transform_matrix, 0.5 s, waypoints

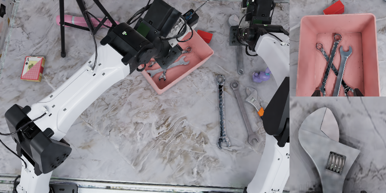R 587 -340 19, 52 -17 -84, -1 -98 19, 44. L 443 -68 168, 42 -42 -81, -76 -64 -7, 37. Camera 138 -12 732, 26 2 -96, 5 -100 -1
right matrix: 0.855 -0.011 0.518 0.587 0.090 -0.982 -0.168 -0.340 0.511 0.191 -0.838 0.019; gripper: 0.044
left matrix: 0.489 -0.764 0.420 0.443 -0.644 -0.641 -0.417 -0.068 0.588 -0.067 -0.806 0.168; gripper: 0.037

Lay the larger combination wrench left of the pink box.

right matrix: 0.862 0.002 0.507 0.583 0.092 -0.984 -0.153 -0.338 0.499 0.179 -0.848 0.094; gripper: 0.045
left matrix: 0.332 -0.860 0.387 0.464 -0.736 -0.492 -0.465 -0.103 0.590 -0.131 -0.797 0.102; gripper: 0.036
